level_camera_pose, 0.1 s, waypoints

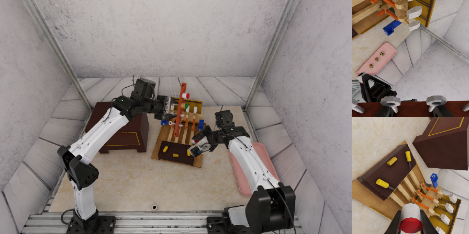R 90 658 441, -62 70 35, -48 -69 54, 24. L -3 528 520, 78 51 36, 15 -71 69, 49. Camera 881, -1 74 67, 100 1 0
R523664360438570535452431554024 L499632380578551536515429569049

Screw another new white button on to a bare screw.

R522643363426552543463415539020 L499632380578551536515429569044
